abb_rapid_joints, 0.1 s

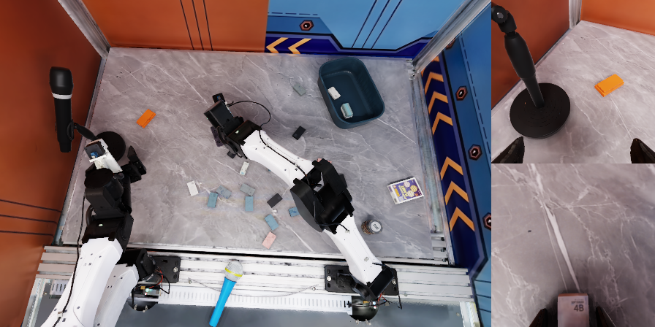R joints 46 143 116 -29 12 18, 447 106 19, 53 24 -82, 41 -91 0, 40. L joints 8 51 15 12 -15 -6, 294 389 132, 84 38 -39, 41 -91 0, 85. Camera 67 18 818, 31 2 -95, 5 -100 0
T_ROB_R: MoveAbsJ [46.1,143.5,115.6,-29.2,11.7,18.2], vmax, fine, tool0;
T_ROB_R: g_MoveTo 40.3;
T_ROB_L: MoveAbsJ [8.5,50.7,14.8,12.1,-14.7,-6.3], vmax, fine, tool0;
T_ROB_L: g_MoveTo 84.8;

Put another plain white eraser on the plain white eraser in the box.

T_ROB_R: MoveAbsJ [46.2,143.5,115.1,-29.3,11.8,18.2], vmax, fine, tool0;
T_ROB_R: g_MoveTo 39.2;
T_ROB_L: g_MoveTo 84.7;
